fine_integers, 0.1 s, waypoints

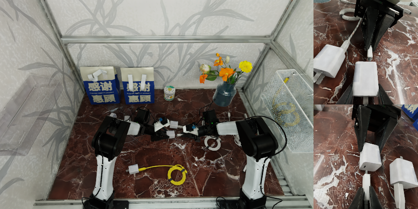R 365 -71 23, 7 88 -48, 97 5 23, 11. L 368 21 23, 2 -88 -47, -99 -9 12, 35. Camera -111 84 875, 63 -1 -77, 0 -100 1
36464,-7055,2284,-14586,-17667,-11148,1071,36753,2120,2289,16604,-14150,8751,3472

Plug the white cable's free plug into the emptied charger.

36068,-6657,2284,-14562,-17660,-11058,0,36843,2034,2274,16632,-14256,8752,0
